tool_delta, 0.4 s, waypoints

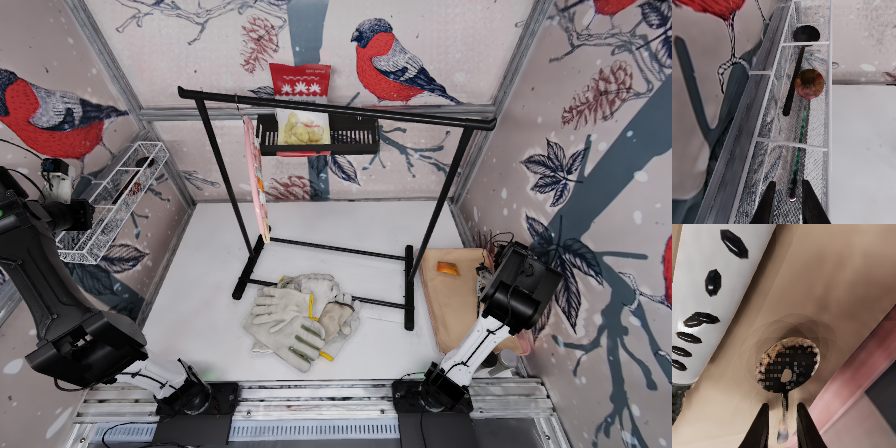R 515 852 371, 25 95 -20, 95 -20 22, 21. L -595 475 451, -24 60 76, 97 18 16, 18. Camera 873, 0 76 65, 100 1 0

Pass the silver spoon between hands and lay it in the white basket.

R500499501500500500479 L500500500500500500499
